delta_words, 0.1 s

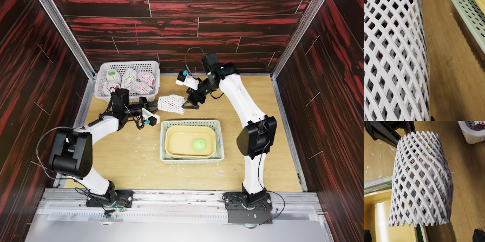R 10 679 491, -67 74 5, 24 15 96, 87. L -121 749 495, 86 34 38, -16 89 -43, 3. Camera 916, -2 87 49, 100 2 0

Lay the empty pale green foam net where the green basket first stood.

R right 1 up 4 away 2 tipleft 2 open 1 L tipaway 0 close 3
